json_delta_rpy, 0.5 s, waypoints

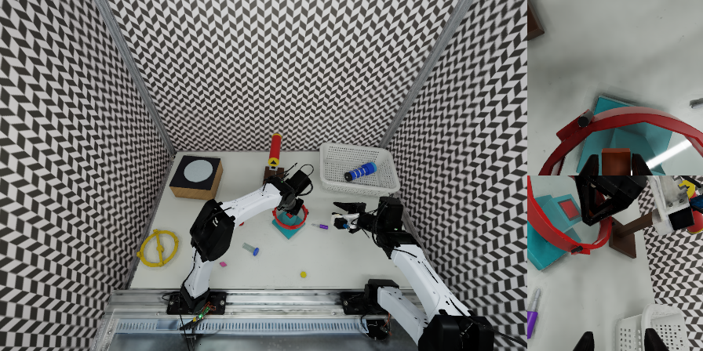R 280 -200 172, 64 64 -42, 61 -9 79, 37. L 330 -38 105, 32 -20 -92, -51 -86 1, 26. Camera -118 68 881, 62 0 -79, 0 -100 0

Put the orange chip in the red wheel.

{"right": {"position": {"x": -0.2, "y": -0.1, "z": 0.0}, "rotation": {"roll": 0.1, "pitch": 0.3, "yaw": -0.2}, "grip": 0.41}, "left": {"position": {"x": -0.4, "y": 2.6, "z": 2.1}, "rotation": {"roll": 0.4, "pitch": 0.3, "yaw": -0.2}}}
